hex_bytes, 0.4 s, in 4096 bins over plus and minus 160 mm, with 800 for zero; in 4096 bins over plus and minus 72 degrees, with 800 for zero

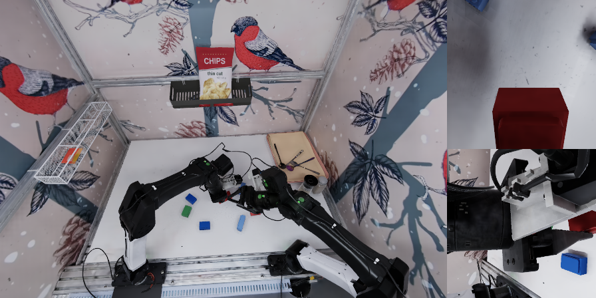R 35 644 307, -82 53 21, 54 84 3, 59. L -23 761 380, 21 98 2, 34 -5 -94, 31. Camera 871, -1 75 66, 100 2 0

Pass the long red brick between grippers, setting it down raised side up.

716AF19A74208E787255780B7E885480F79F847C6C
